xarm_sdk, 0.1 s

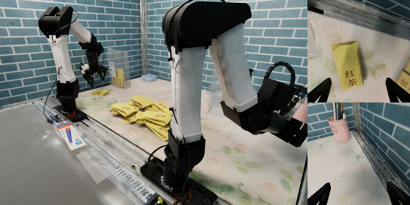R 347 -468 96, 89 -26 -37, -31 -95 -10, 92. L 250 468 69, 17 14 -98, 95 24 20, 91. Camera -292 -502 377, 67 63 -39, 68 -73 0
right.set_servo_cartesian([346.9, -468.2, 96.5, -165.6, -67.4, -31.5])
right.set_gripper_position(850)
left.set_servo_cartesian([249.6, 468.3, 68.8, 168.6, -5.4, 105.5])
left.set_gripper_position(838)

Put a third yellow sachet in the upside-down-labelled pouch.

right.set_servo_cartesian([346.9, -468.0, 96.4, -165.8, -67.4, -31.3])
left.set_servo_cartesian([238.4, 462.5, 48.1, 175.2, -2.3, 108.7])
left.set_gripper_position(842)
